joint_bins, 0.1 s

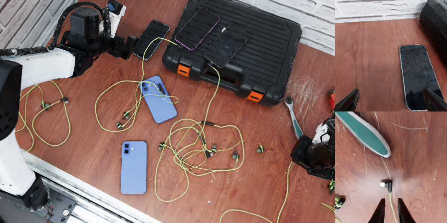R joints 1 116 85 -57 0 11, 388 -300 39, 3 -1 -100, -17 -98 0, 21. L joints 6 115 63 16 11 7, 529 320 61, 81 -11 -58, -13 -99 1, 94. Camera 149 1 758, 28 12 -95, 42 -91 1

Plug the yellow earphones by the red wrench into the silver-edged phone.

129 128 126 130 128 130 56 126 134 134 126 130 130 255
